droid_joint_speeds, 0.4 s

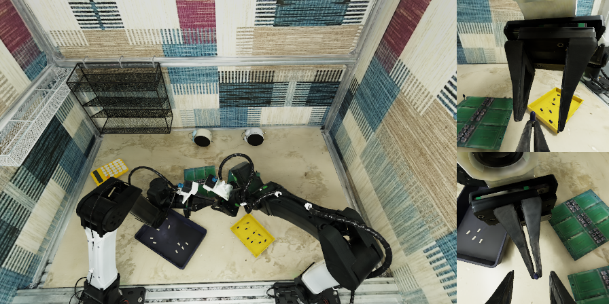R joints 36 85 52 -17 -25 -24, 270 -26 126, 23 69 -69, 94 -34 -4, 37. L joints -27 119 40 79 69 1, 278 -6 112, -9 -100 -1, -100 9 2, 3. Camera -127 -61 884, 63 -1 -77, -3 -100 -1

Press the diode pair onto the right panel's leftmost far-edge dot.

[0.01, 0.00, 0.01, 0.00, 0.02, 0.00, 0.61, 0.00, 0.00, 0.00, 0.00, 0.00, 0.00, 1.00]
